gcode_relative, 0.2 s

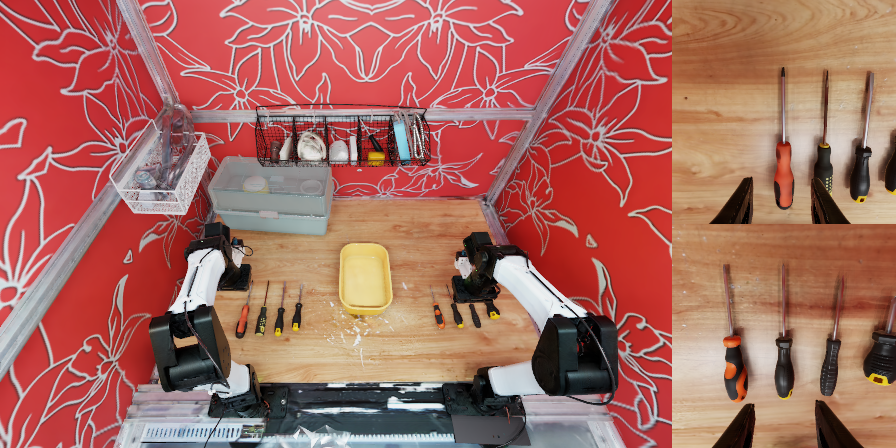R 244 -298 94, 8 -1 -100, 1 -100 1, 39. L 281 363 114, 17 0 -99, -1 -100 0, 40. Camera -142 77 892, 65 0 -76, -1 -100 0

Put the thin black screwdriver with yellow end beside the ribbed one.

T1 G91 G1 X-0.3 Y0.2 Z4.0 A0.1 B-0.2 C0.1 S40.2
